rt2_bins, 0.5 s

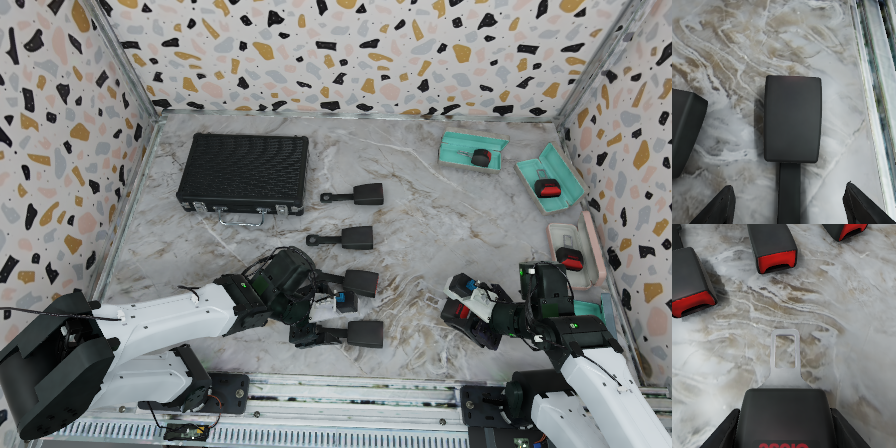R 161 -192 76, 34 59 -73, 89 -45 5, 51. L 128 41 58, -1 -70 -72, -100 -2 4, 65. Camera -94 32 823, 51 2 -86, 5 -100 0

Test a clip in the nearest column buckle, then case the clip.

0 137 99 129 112 123 83 227 130 169 159 127 128 129 66
